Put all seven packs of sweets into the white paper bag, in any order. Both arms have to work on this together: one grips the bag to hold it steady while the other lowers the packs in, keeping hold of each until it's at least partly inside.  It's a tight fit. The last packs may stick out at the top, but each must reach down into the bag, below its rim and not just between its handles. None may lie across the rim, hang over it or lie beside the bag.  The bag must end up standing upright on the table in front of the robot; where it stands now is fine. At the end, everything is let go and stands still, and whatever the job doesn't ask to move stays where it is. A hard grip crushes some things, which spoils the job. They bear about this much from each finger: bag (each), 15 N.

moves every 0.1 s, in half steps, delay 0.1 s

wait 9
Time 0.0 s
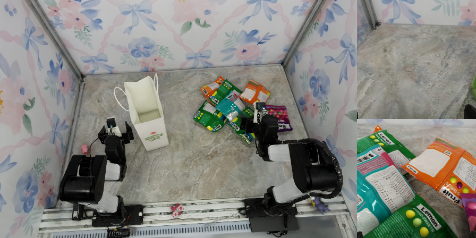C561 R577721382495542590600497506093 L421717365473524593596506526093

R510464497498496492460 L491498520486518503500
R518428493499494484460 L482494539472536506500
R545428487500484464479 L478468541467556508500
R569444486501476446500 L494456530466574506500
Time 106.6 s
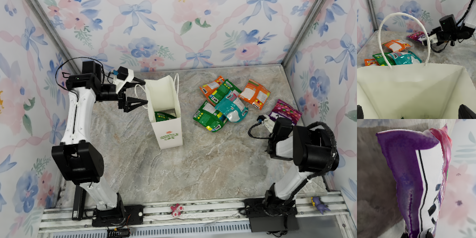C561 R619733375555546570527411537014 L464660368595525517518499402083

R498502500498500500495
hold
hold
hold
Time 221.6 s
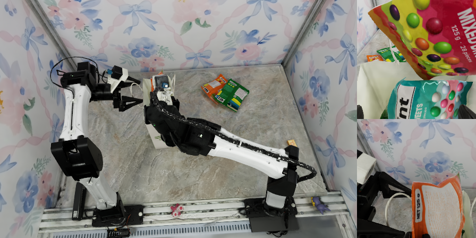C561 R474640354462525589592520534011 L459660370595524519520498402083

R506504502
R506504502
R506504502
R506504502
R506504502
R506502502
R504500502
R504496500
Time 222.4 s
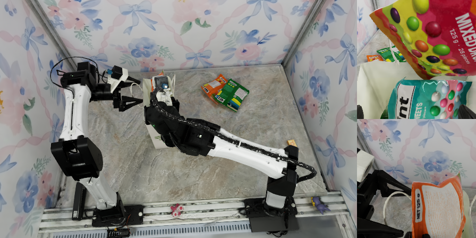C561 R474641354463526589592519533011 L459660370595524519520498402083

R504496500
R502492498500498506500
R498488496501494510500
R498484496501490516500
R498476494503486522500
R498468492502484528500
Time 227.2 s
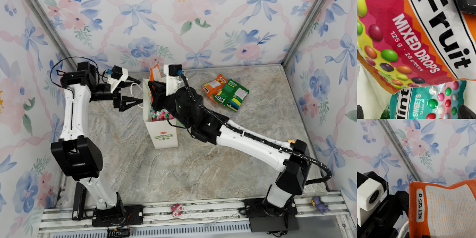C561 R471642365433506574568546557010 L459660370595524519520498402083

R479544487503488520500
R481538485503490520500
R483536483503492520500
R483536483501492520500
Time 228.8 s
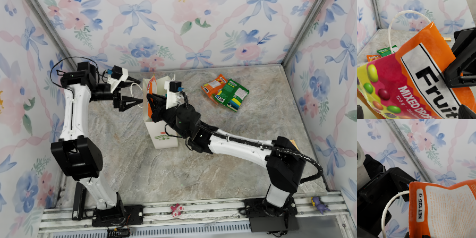C561 R468657364430497571559553560010 L459660370595524519520498402083

hold
hold
hold
R500502500500500500518
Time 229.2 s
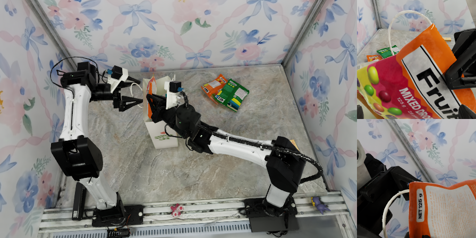C561 R467657364429497571559554561010 L459660370595524519520498402083

R500502500500500500518
R500502500500500498511
R500508502
R500508502
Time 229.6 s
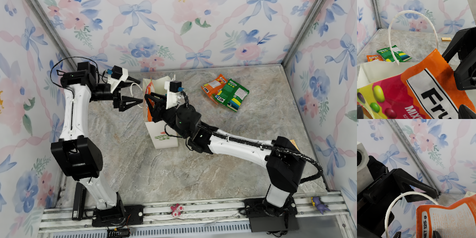C561 R467656364429496570558554561028 L459660370595524519520498402083

R500508502
R500508502
R500508502
R515502487501502488500
R530496474501506478500
R547488457502510468500
R561468445502514464500
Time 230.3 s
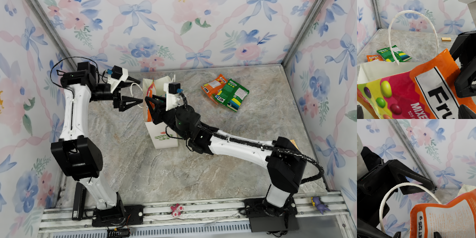C561 R468659362429502570562550561028 L459660370595524519520498402083

R574462440504522460500
R580472438505528454500
R586488439503534446500
R589500445501538440500
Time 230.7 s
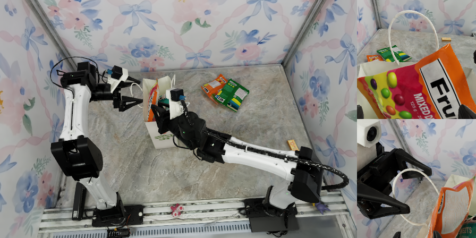C561 R475655351435514575573537557028 L459660370595524519520498402083

R585496459503538448500
R580488471505534456500
R567484488504526472500
R552480501503520484500
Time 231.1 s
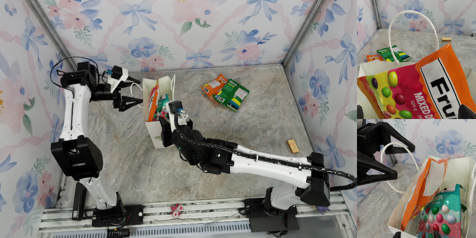C561 R482658342450529581586516548028 L459660370595524519520498402083

R540474506504514494500
R532466504504512500500
R526462503504508504500
R524460503504508506500
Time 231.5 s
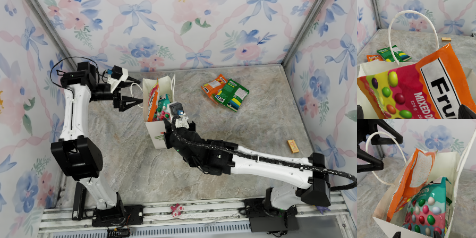C561 R485660342455532584589509544028 L459660370595524519520498402083

R518464501504506506500
R512474501504504506500
R504492500
R498504500
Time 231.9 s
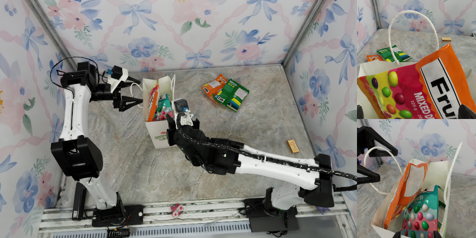C561 R488654343457529586590511542028 L459660370595524519520498402083

R496508500
R496508500
R496508500
R496508500
R496508500
R496508500
R496508500
R496510500
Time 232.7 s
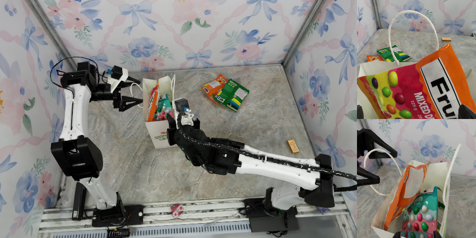C561 R488654343457528586590512541028 L459660370595524519520498402083

R498508498
R498508498
R498504500
R498504498
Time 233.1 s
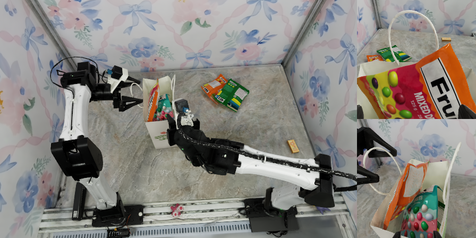C561 R488654343457528586590511541028 L459660370595524519520498402083

R498502498
hold
R485478513501512510495
R472454526503524522495
R461438546504532532494
R463430558504536536494
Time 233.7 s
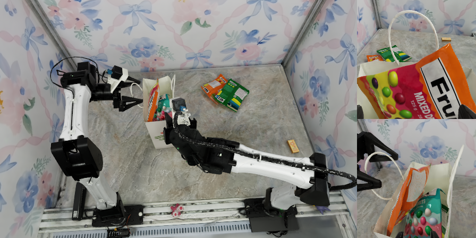C561 R485653344460527588591515538023 L459660370595524519520498402083

R474444573504530528494
R477460581503524520494
R485480593501518512494
R482490597502512508494
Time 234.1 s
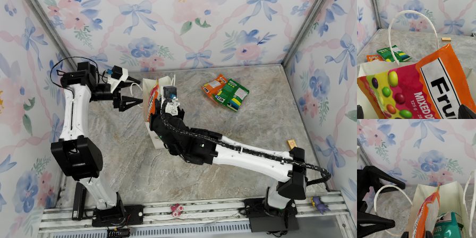C561 R478646353467521592593526528014 L459660370595524519520498402083

R477500583502508506495
R474506571502506504500
R477504551
R482502539502504502500
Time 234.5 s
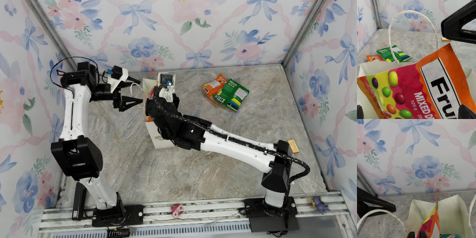C561 R474649366471521594594527522006 L459660370595524519520498402083

R492494528
R497486520
R501484514
R501484514
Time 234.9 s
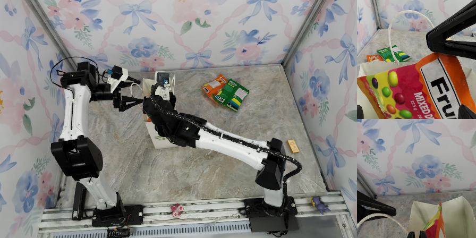C561 R473650368472521594594527522006 L459660370595524519520498402083

R501486514
R501488514
R503492512
R502498508
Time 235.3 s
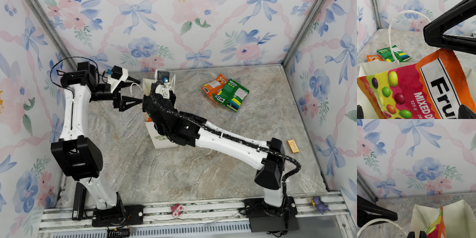C561 R473649369472520594593529522006 L459660370595524519520498402083

R502500504
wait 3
R500504498
R500510494498500500500
R498516492
R499520490496500498500
R499524486494502498500
R501530484492502498500
R503534482490504495500
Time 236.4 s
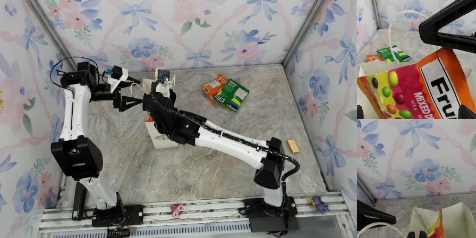C561 R473649370473520594593529521006 L459660370595524519520498402083

R505534482490504495500
R503534478490504493500
R501534474490504493500
R503534474490506493500
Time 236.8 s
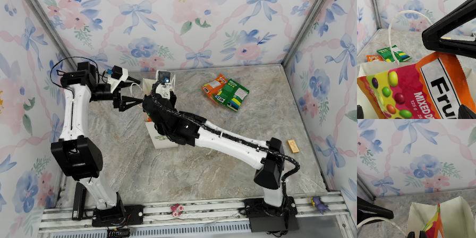C561 R473650369474522594594529519006 L459660370595524519520498402083

R503534474490504493500
R501536474488504491500
R501540474489502489500
R499542474489500487500
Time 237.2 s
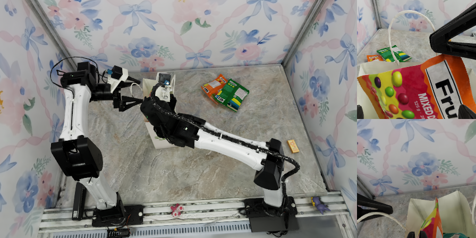C561 R473651367476524594594531517006 L459660370595524519520498402083

R499544476489500487500
R497548476487500485500
R497550474487498483500
R496554474487498481500
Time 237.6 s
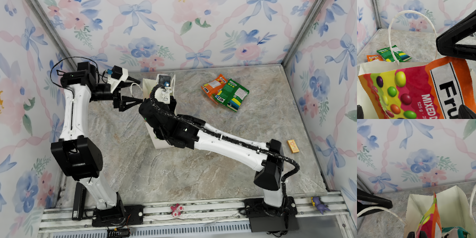C561 R474652365476526594594530515006 L459660370595524519520498402083

R496556474487498481500
R496558474485498481500
R495562476485498479500
R497566476485498479500
